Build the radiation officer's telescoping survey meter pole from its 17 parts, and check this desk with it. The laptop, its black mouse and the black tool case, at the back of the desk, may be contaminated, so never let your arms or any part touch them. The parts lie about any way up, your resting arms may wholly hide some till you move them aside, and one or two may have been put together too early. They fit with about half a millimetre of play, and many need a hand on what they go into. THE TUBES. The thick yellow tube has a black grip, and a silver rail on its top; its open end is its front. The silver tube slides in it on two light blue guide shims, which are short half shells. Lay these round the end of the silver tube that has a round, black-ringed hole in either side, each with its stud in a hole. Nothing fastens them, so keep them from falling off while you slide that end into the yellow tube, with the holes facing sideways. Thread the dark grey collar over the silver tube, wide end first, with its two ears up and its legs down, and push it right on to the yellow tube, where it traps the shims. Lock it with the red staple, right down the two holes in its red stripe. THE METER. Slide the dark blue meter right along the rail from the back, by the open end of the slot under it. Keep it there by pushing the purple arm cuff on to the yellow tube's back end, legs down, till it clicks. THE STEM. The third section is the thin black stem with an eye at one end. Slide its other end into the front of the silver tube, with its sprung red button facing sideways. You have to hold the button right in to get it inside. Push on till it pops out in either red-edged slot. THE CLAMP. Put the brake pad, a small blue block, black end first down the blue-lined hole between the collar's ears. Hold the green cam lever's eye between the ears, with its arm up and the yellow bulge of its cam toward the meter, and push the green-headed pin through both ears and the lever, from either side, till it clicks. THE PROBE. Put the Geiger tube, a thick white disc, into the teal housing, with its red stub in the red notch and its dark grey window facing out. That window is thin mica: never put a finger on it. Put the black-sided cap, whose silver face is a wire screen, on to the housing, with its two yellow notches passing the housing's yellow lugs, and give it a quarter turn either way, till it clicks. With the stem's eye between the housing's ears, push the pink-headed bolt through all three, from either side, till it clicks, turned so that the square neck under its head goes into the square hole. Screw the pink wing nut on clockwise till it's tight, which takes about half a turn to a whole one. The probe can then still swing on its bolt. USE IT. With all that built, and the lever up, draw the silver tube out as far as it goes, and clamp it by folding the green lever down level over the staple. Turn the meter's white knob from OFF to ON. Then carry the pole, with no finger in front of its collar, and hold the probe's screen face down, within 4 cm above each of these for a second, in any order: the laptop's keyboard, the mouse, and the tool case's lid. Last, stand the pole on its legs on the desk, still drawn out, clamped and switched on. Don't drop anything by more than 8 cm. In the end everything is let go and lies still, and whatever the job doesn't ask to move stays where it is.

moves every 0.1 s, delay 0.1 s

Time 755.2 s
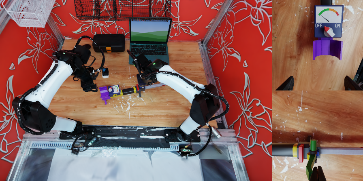C563 R515685357490595531597502526000 L447678348526596505519500402078

R480515493499503498500
R485520494498503498500
R490521495497503499500
R492523494496502499500
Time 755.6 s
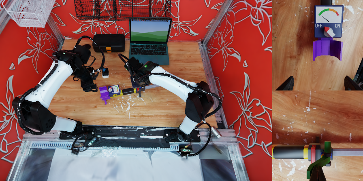C563 R508687355492594532597500525000 L447678348526596505519500402078

R493527492495501499500
R496529491494501498500
R499531490494501497500
R501531489493501497500
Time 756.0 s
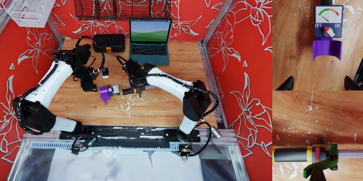C563 R506690355492595532597500524000 L447678348526596505519500402078

R503530489493500496500
R505526489493500496500
R506525489493500496500
R507525488493500496500
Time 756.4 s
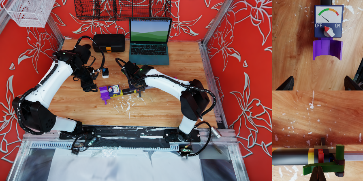C563 R505694355493595531597500524000 L447678348526596505519500402078

R508526487492500495500
R508527486492500495500
R509525486492500495500
R509524487492500495500
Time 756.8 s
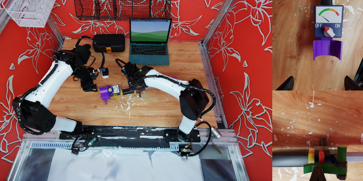C563 R505695355492595531597500524000 L447678348526596505519500402078

R509524487492501495500
R509524487492501495500
R509524487492500495500
R509524487492500495500
R509524487492500495500
R510523487492500494500
R510523487492500494500
R510523487492500494500
R510523487492500494500
R510523487492500494500
R510523487492500494500
R500500500500500500500
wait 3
R500487498
R500473498
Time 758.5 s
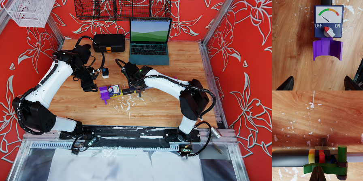C563 R505695355492595531597500523000 L447678348526596505519500402078

R500460498
R500453498499501501500
R503467496
R506483494
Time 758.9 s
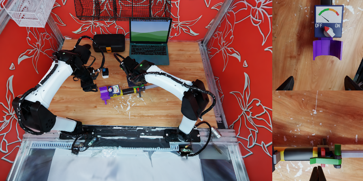C563 R503684356490594532597502524000 L447678348526596505519500402078

R507495493497500498500
R506497495
R502495498
R500494501
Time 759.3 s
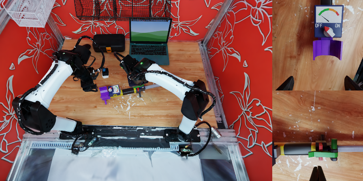C563 R505683354493596529597500523000 L447678348526596505519500402078

R499494502
R498494503
R499495502
R499495502
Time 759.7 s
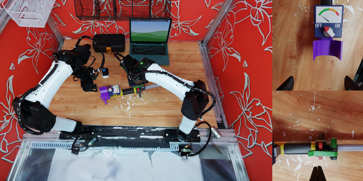C563 R505683354493596528597500523000 L447678348526596505519500402078

R499496501
R499497501
R499498501
R499499502
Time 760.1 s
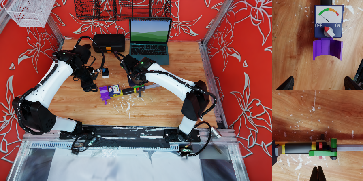C563 R505682354492595529597501524000 L447678348526596505519500402078

hold
hold
hold
R514499499498498503500 L504500500499495501460
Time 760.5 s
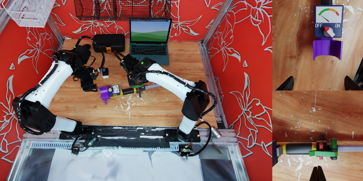C563 R504681354492595530597501524000 L447678348526596505519500402078

R529497498495496506500 L508499500498490503460
R543497496493494509500 L511499501497486504466
R533500496494495506500 L506498503499487504486
R529503493494492507500 L505496505500485504493
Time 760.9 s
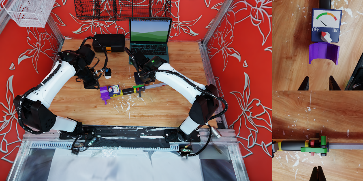C563 R514678354485595528597509523000 L450679347524597503525497403029

R528506492494490508500 L506493506500484504500
R538508490493489509500 L509492507500482505500
R529504494495491507500 L506493507500486504500
R525502493499490509500 L504494505500485505500
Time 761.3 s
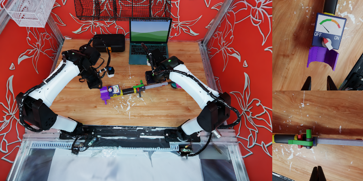C563 R525677354475594524595518525000 L453679347520598504537496407026

R526504491500488510500 L504494503499484505500
R536505490500489512500 L507494503499482506500
R525502494501491510500 L504494503499486504500
R521502493504489510500 L504494502499484505500
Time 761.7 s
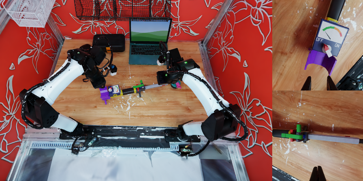C563 R537676353465590526592527529000 L456679347516599504549496413026

R523503492507488511500 L504494502498483506500
R530503492508490512500 L507493502498482506500
R534499494512491512500 L508494502498480507500
R530498495516489513500 L507494501497478507500
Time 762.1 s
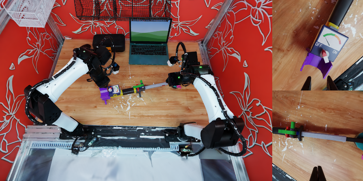C563 R548675352456584532588533534000 L460679347512599503561495421026

R522500495514489511500 L505494501498480507500
R521500495517489510500 L506494501497478507500
R523497496520490509500 L507494500497476508500
R516499495516491508500 L504494500498481507500
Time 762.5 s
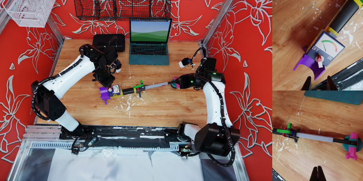C563 R560674351449574544585534541000 L464679347507600501575496434026

R518497496519493506500 L499495500499487506500
R519496497521492506500 L493496499500492505500
R528497496524496505500 L493495500501496504500
R529495497526496503500 L494495501501498503500
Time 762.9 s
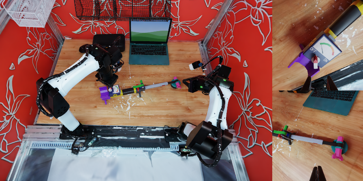C563 R570673351448564557584527547000 L466679347503600499582497443026

R513497498520494503500 L494495502501499503500
R510496499520494502500 L495496501
R509498499518496502500 L497498501
R513500498517498503500 L498500501
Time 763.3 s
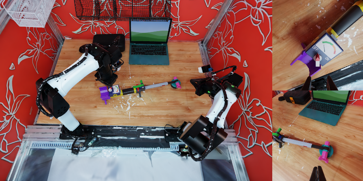C563 R579670351450552569585514551000 L465677347502600500583499444026

R507501499512498504500
R504500500511497504500
R504501499510497504500
R505502499509498505500
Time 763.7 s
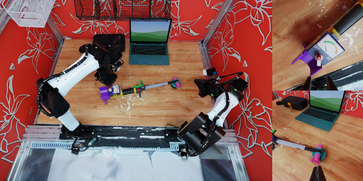C563 R584669351452544576586505551000 L464677347500600500583500444026

R504503498508499505500
R503503498508499506500
R503503498507499506500
R504502499507499506500
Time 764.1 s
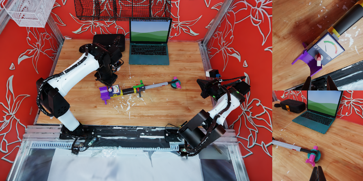C563 R587669351454539580586499550000 L464677347500600500583500444026

R501503499505498506500
R498504498504498506500
R496505498502498507500
R495505498501498507500
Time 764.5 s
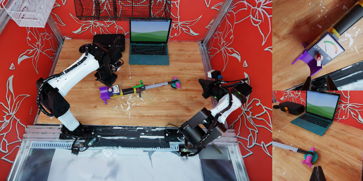C563 R589668352454535582586496550000 L464677347500600500583500444026

R495505498501499507500
R495505498500499507500
R496505498500499506500
R498502499500499505500
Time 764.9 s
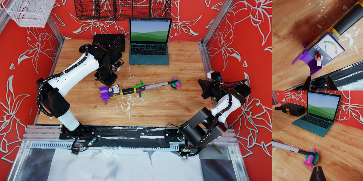C563 R588669351452533581586498551000 L464677347500600500583500444026

R498501499500500503500
R498500499
hold
hold
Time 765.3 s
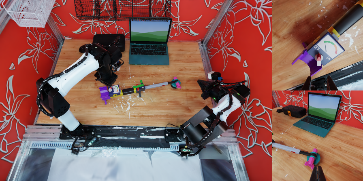C563 R588670351451531581586500552000 L464677347500600500583500444026

hold
hold
hold
hold
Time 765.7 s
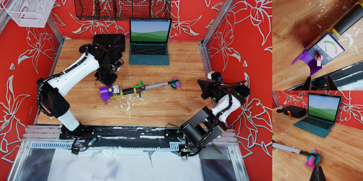C563 R588669351451531582586500551000 L464677347500600500583500444026

hold
hold
L500510500
L500519500
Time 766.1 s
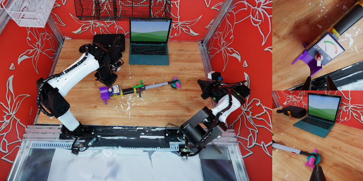C563 R588669351451531582586500551000 L464677347501600500583500444026

L499525499
L499522499501500500500
L500516500
L500512501503500498500
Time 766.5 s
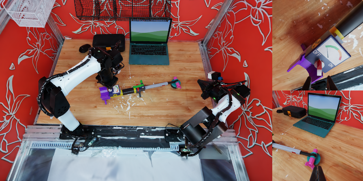C563 R588669351451531582586500551000 L464684347499600499583500444026

L500510500502500498500
L500507499502500498500
L499506499
L498507498
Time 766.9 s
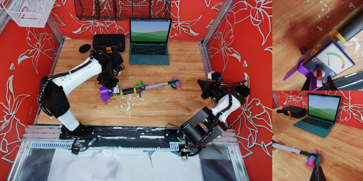C563 R588669351451531582586500551000 L464688347500600499583500444026

L498507498
L498506497
L498503498
L498500497
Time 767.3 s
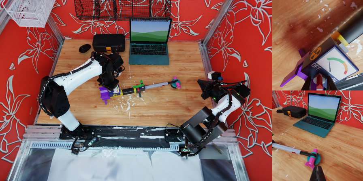C563 R588669351451531582586500551000 L465691347500600500583500444026

L498498497
L498498497
L497498497
L497498496
L498498496
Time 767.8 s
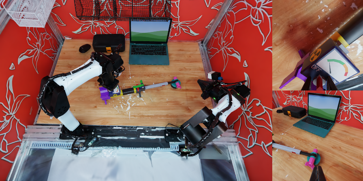C563 R588669351451531582586500551000 L465691348500600500583500444025

L499498498
hold
hold
hold
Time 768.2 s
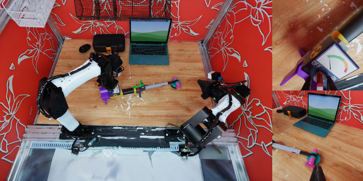C563 R588669351451531582586500551000 L464690347501600501583500444026

L500501499500500500482
L500501499500500500482
L500501500500500500492
hold
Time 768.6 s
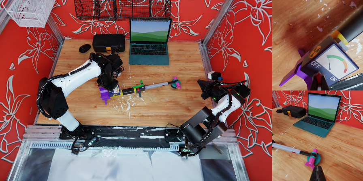C563 R588669351451531582586500551000 L464691347501600501583499444008

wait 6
L500500500500508500500
L500500500500516500500
L500500500500523501500
L500500500500527501500
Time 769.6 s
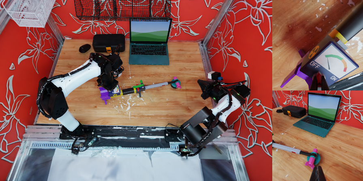C563 R588669351451531582586500551000 L464691347501600501578499438008

L500500500500528501500
L499500500500529501500
L499500500500529501500
L499501500500529501500
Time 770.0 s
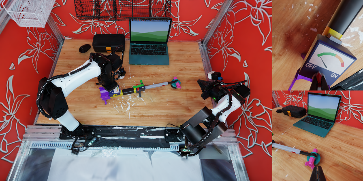C563 R588669351451531582586500551000 L464691347501600500560499420008

L499501500500530501500
L499501500500530501500
L499501500500530501500
L499501500500530501500
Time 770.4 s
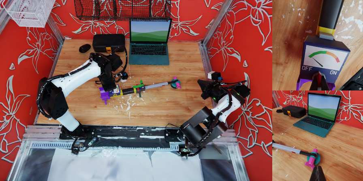C563 R588669351451531582586500551000 L464691347501600500535500406008

L499501501500530501500
L499501501500529501500
L499501501500529501500
L499501501500530501500
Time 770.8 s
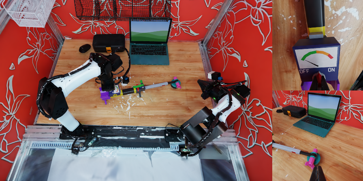C563 R588669351451531582586500551000 L464691347501600500507500400008

L499502501500530501500
L499502501500530501500
L499502501500529501500
L499502501500529501500
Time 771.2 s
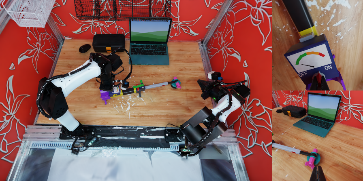C563 R588669351451531582586500551000 L464691347501600499479500402008

L498502501500529501500
L498502501500530501500
L498502501500530501500
L498502501500529501500
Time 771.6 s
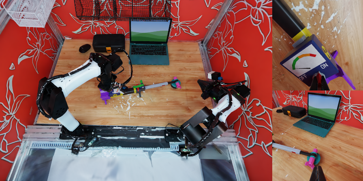C563 R588669351451531582586500551000 L464691347501600499453500412008

L498502501500521501500
L498502501500513501500
L498502501500509501500
L498502501500508501500
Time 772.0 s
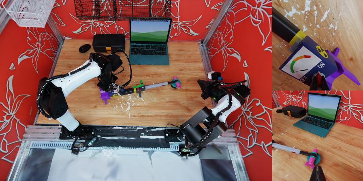C563 R588669351451531582586500551000 L464691347501600499440500420008

L498502501500507501500
L499502501500506501500
L499502501500504501500
L499502501
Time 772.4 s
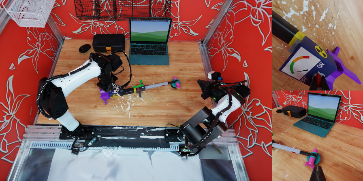C563 R588669351451531582586500551000 L464691347501600499436500423009

hold
hold
L500501500
L500500500
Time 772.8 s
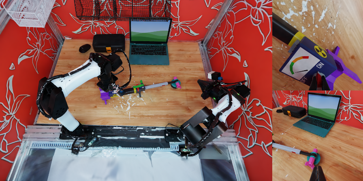C563 R588669351451531582586500551000 L464691347501600499435500424009

L500500500500499500514
L500500500500499500514
L500500500500497500509
L499499498499495500500
